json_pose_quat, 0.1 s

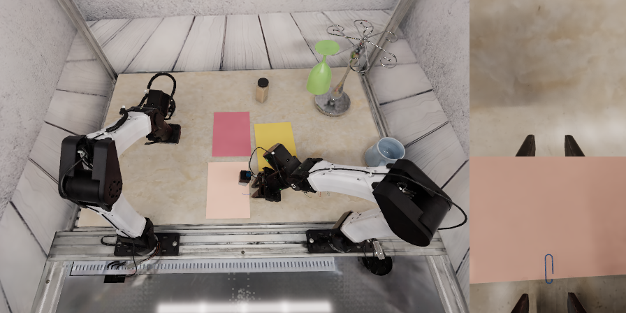R 163 -47 33, 3 58 -81, 100 -6 -1, 33. L 366 252 56, 31 -3 -95, -14 -99 -2, 22. Camera -122 9 825, 47 1 -88, -1 -100 -2
{"right": {"position": [0.163, -0.047, 0.033], "rotation": [0.212, -0.695, -0.651, -0.219], "gripper": 0.033}, "left": {"position": [0.366, 0.252, 0.056], "rotation": [0.003, 0.985, -0.069, 0.160], "gripper": 0.022}}

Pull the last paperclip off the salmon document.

{"right": {"position": [0.166, -0.030, 0.037], "rotation": [0.225, -0.689, -0.650, -0.229]}, "left": {"position": [0.372, 0.252, 0.065], "rotation": [0.012, 0.983, -0.067, 0.170]}}
